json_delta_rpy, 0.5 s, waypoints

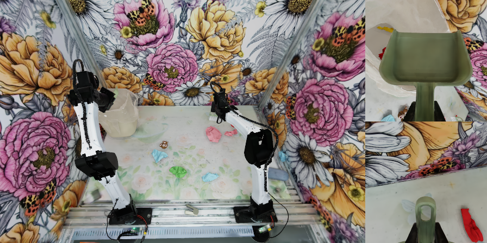R 593 -193 173, 80 -19 -57, -22 -98 2, 18. L 456 404 347, 69 -4 -72, 60 -52 60, 19. Camera -125 56 884, 64 -1 -77, -1 -100 0

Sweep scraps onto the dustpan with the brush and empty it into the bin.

{"right": {"position": {"x": 4.4, "y": 9.7, "z": 1.9}, "rotation": {"roll": 1.0, "pitch": -1.0, "yaw": 2.3}, "grip": 0.00}, "left": {"position": {"x": -32.1, "y": -17.2, "z": 8.7}, "rotation": {"roll": 31.6, "pitch": 2.8, "yaw": -26.2}, "grip": 0.00}}
